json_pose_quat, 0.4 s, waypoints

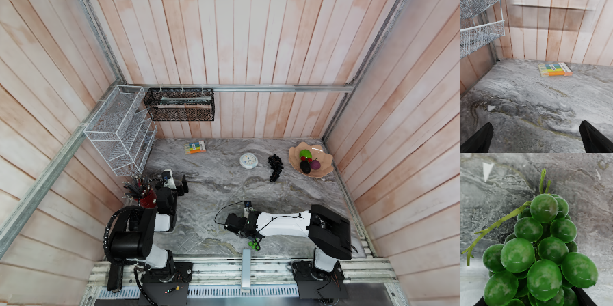R 170 -50 24, 37 -11 -92, 5 -99 14, 61. L 380 321 119, 98 9 -20, 10 -99 4, 94. Camera -118 47 909, 64 0 -77, -1 -100 -1
{"right": {"position": [0.170, -0.050, 0.024], "rotation": [0.066, 0.979, 0.036, 0.188], "gripper": 0.061}, "left": {"position": [0.380, 0.321, 0.119], "rotation": [0.018, -0.773, -0.051, -0.632], "gripper": 0.094}}

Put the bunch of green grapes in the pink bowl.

{"right": {"position": [0.170, -0.051, 0.024], "rotation": [0.066, 0.979, 0.037, 0.188], "gripper": 0.047}}
